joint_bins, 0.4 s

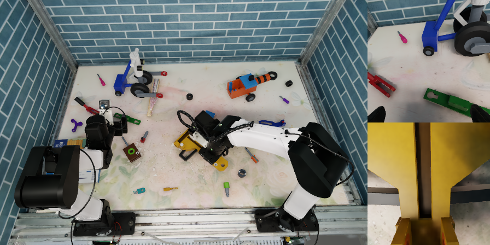R joints 46 101 62 -43 1 0, 230 -65 32, 10 10 -99, 72 -70 0, 34. L joints 1 90 22 45 -4 5, 387 318 80, 91 7 -40, 3 -99 -11, 92. Camera -100 31 833, 51 0 -86, -2 -100 -1

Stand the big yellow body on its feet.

126 145 156 110 122 72 54 128 128 128 128 128 128 255
